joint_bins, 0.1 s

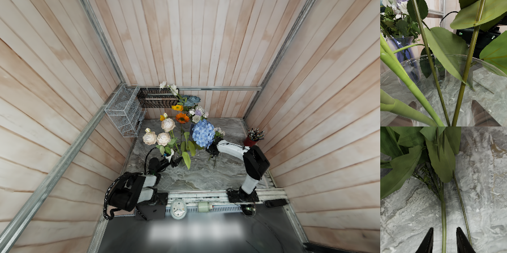R joints 38 102 67 -45 23 66, 317 -144 63, 34 -20 -92, -52 -86 0, 27. L joints -15 76 3 73 40 0, 250 126 165, 57 -82 0, -82 -57 0, 67. Camera -110 63 897, 64 -2 -77, -3 -100 1

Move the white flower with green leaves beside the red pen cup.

127 130 127 132 128 127 75 128 128 128 128 128 128 72
